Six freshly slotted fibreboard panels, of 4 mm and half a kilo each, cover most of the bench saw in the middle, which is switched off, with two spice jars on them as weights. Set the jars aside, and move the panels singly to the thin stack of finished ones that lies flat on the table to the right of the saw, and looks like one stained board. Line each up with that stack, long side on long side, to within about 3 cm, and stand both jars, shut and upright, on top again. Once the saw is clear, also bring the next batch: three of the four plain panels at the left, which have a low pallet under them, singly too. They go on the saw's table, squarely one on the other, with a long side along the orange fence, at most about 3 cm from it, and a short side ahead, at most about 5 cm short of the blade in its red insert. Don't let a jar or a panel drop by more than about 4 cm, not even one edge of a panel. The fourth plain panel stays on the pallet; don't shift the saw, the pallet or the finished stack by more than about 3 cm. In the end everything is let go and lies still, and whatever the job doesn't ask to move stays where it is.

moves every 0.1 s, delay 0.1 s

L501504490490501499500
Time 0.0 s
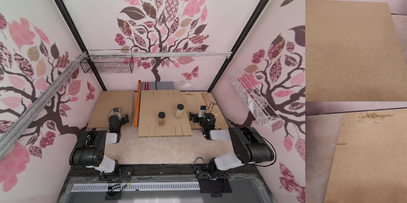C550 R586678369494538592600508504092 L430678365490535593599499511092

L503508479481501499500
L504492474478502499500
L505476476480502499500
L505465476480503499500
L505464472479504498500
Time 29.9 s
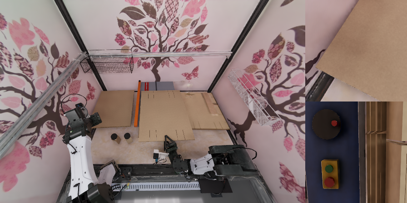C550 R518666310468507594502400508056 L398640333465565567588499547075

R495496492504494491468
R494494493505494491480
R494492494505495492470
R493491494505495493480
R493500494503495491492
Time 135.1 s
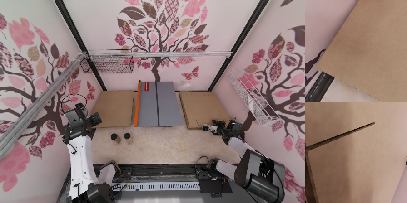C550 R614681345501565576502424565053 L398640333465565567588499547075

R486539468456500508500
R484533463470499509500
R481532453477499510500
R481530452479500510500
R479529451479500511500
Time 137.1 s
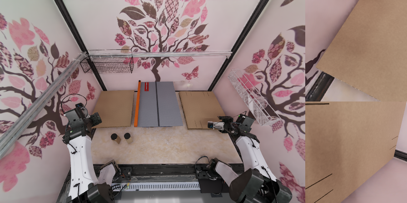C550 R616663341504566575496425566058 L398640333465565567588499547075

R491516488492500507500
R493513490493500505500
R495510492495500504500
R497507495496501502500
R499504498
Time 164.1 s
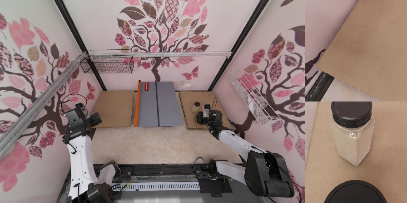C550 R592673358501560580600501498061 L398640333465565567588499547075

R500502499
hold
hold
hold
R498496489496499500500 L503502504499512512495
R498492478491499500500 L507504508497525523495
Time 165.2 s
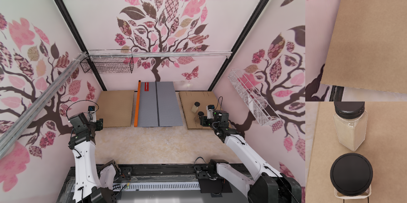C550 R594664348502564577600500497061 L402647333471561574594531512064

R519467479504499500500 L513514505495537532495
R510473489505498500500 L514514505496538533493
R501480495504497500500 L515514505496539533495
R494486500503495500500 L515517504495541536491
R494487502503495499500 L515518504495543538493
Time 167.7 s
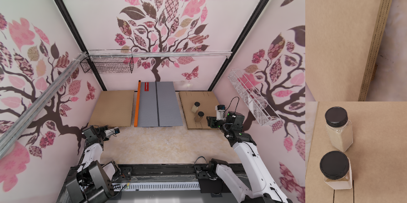C550 R600654341502561579600501497061 L410680335497564577517576438040

hold
hold
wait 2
L496503509503499502500
L492505520505498504500
L493511523505499503500
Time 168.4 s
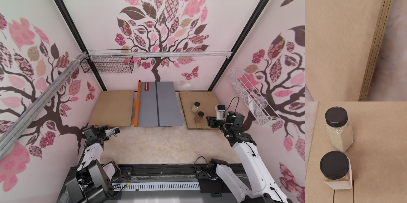C550 R600654341502561579600501497061 L411682336498564577518576438040

L492510522504498504500
L491506518504498504500
L492505514503498504500
L493508509501497503500
L494512506499497502500
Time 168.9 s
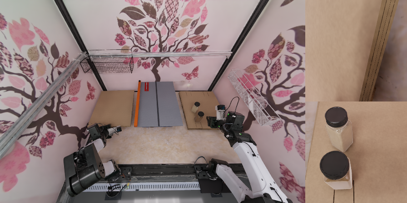C550 R600654341502561579600501497061 L412688342500564577518576437040

L498519494493497500500
L501525483488496498500
L503529474484495497500
L506536467480495496500
L508541463477495494500
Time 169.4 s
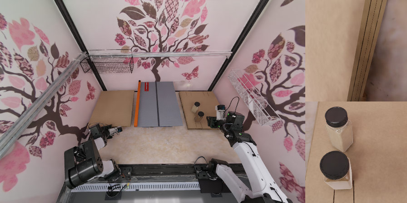C550 R600654341502561579600501497061 L412692342500566575519574435040

L512547458475496493500
L514546451475497492500
L515545444476497492500
L517545437476497491500
L519546432475497490500
L520545432475498489500
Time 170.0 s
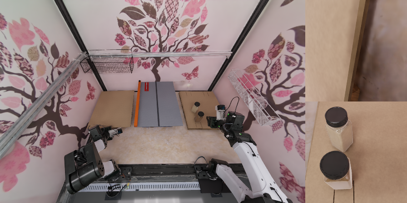C550 R600654341502561579600501497061 L412692338499566575518574435040

L522546432475498489500
L521545434476497489500
L521544435476497489500
L519542445477496489500
L517540456479496489500
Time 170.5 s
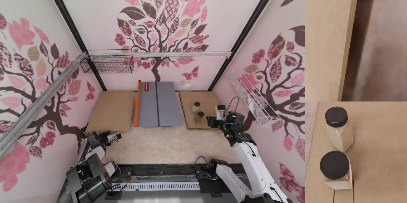C550 R600654341502561579600501497061 L412692328498566575519574435040

L513529470485498492500
L509518481491499495500
L505506490496500498500
L501497499501501500500
L498493502503501502500
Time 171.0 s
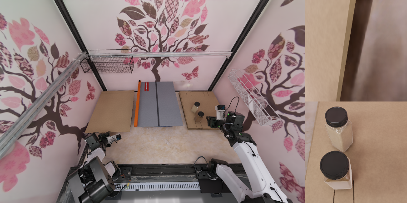C550 R600654341502561579600501497061 L412692327498566575519574435040

L496490505504501503500
L495490505504501503500
L495491505504501503500
L495491504503501503500
L495492503503500503500
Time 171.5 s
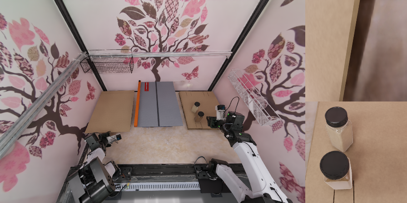C550 R600654341502561579600501497061 L413692328499565576519574436040

L495493503502500503500
L495493503502500503500
L495494503502500503500
L495494503502500502500
L496495503
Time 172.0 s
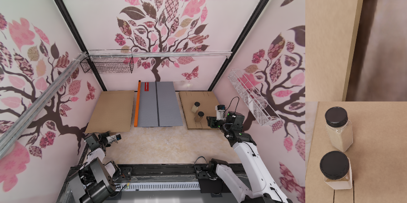C550 R600654341502561579600501497061 L412691328499565576518575437040

L498496503
L499497502
hold
hold
hold
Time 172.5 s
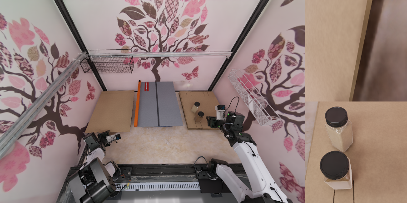C550 R600654341502561579600501497061 L412690328498564577517576438040

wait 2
L496494510506503501505
L492487519512506502505
L487488524513506501510
L486489524513506501508
L488489523513507501511
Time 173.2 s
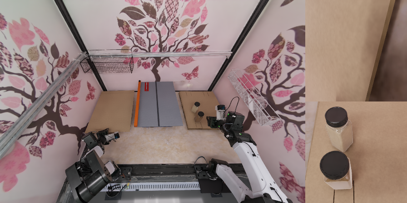C550 R600654341502561579600501497061 L409689333501558581516580443049

L492490521513509501507
L497474513520513504491
L501458505526516507488
L502447499529514510475
L505442499530512512481
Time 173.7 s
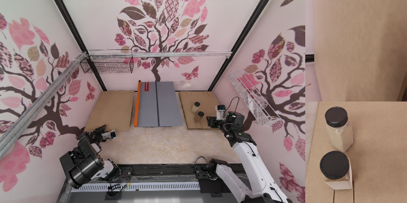C550 R600654341502561579600501497061 L404683338509542590510590457042

L508446498527509512472
L508452497524506511481
L507474496515503506481
L506493496506501501491
L504500497502501499500
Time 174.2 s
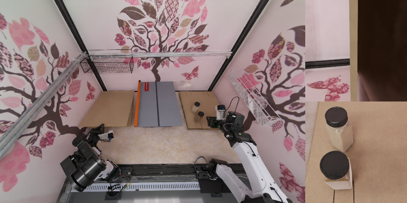C550 R600654341502561579600501497061 L405670336511520597500598480004

L503499498502501498500
L503490498504501498500
L503481498506500499497
L504482498506500499497
L503483498505500500497
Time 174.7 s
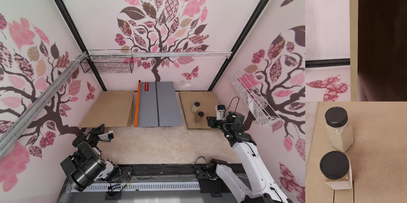C550 R600654341502561579600501497061 L405669336511519597502598481004

L502486499505501501497
L502487499505501502497
L501487500505501502497
L501487500505501502497
L501488500505501503497
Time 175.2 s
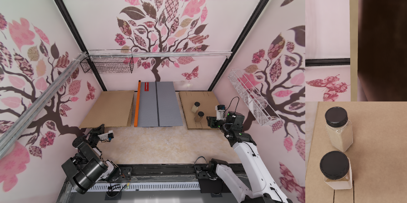C550 R600654341502561579600501497061 L406668336511519598505598481004

L501489500505501504497
L501490501505502505497
L501490501504502505497
L500490502504502506497
L500491502504502506497
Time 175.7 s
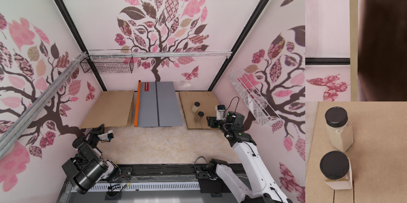C550 R600654341502561579600501497061 L406668335511517598507598482004

L500492502503501506497
L499494501502501505497
L499497501501500503497
L499498501
L498499501
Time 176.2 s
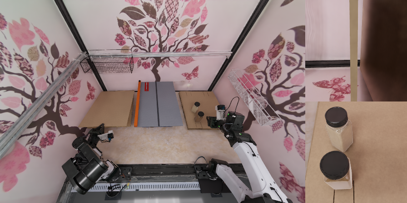C550 R600654341502561579600501497061 L406666336512515598503599485004

L498499501
L498499501
hold
L498499501
L498499501
L498499501
L498499500
L498499500
L498500500
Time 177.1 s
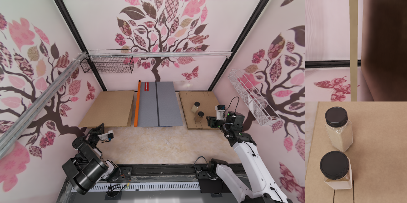C550 R600654341502561579600501497061 L406666336512514598502599485004

hold
L498501501
hold
hold
hold
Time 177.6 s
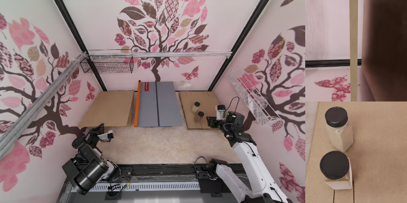C550 R600654341502561579600501497061 L406665336512514598502599485004

hold
hold
hold
hold
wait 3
L501489499501499497497
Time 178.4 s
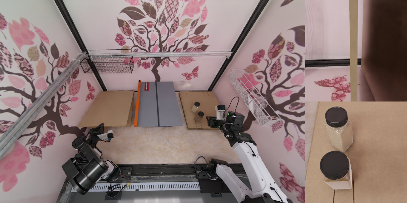C550 R600654341502561579600501497061 L406666336511515598502599485004

L501477499503498493497
L498461499506495494497
L495449499508492496497
L502453500507489498497
L510463501505487498497
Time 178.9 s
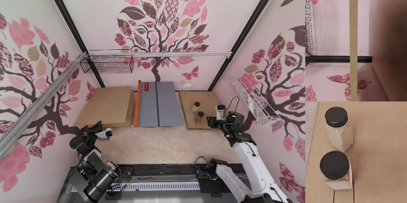C550 R600654341502561579600501497061 L406654335508508599503600492004

L528477502503486499497
L540487502502485499497
L545491500503485498497
L541493498505485497497
L530494497505483494497
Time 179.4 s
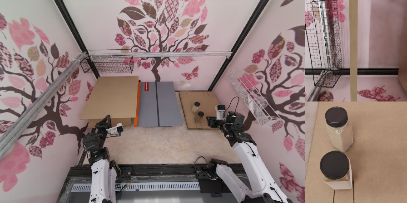C550 R600654341502561579600501497061 L429639337509497600497600504004

L520491497506480492497
L515490495506477491497
L515487493507477490497
L521489490506478489497
L526487487506479488497
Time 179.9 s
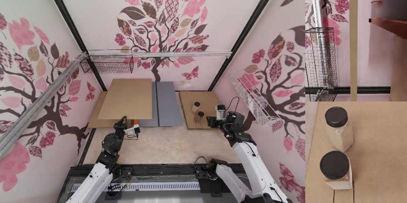C550 R600654341502561579600501497061 L457644336511504599497600497004

L537487481506480489497
L545486477506482489497
L551482475506483490497
L555484475505484491497
L555488474504484493497
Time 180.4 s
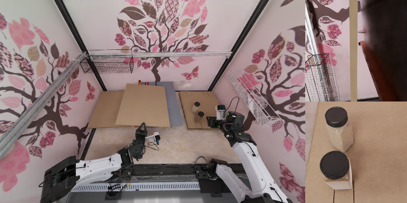C550 R600654341502561579600501497061 L486649327512507599487599495004

L555495474503484497497
L546503477502486499497
L538509480501487501497
L520516487499493498497
L507521494497498495497
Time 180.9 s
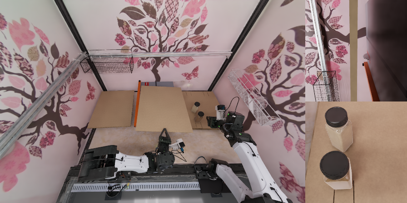C550 R600654341502561579600501497061 L518647317514504599494600496004

L491520499498497498497
L486517501499495502497
L483516502500493505497
L482515502500492506497
L481515502500492507497
